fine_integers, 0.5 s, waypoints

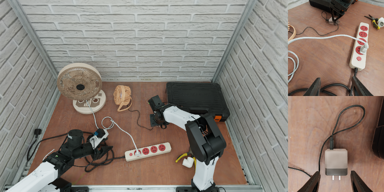R 373 -137 45, 35 3 -94, 12 -99 1, 49. L 210 125 115, 47 -71 -53, -83 -56 2, 49. Camera -110 -55 881, 63 0 -78, 0 -100 0
37250,-13703,4509,-30736,-1844,-5529,4874,20976,12476,11507,21287,-11180,11606,4888

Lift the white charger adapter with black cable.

37833,-13745,2791,-30688,-1832,-5673,4936,20993,12530,11404,21322,-11199,11572,4962
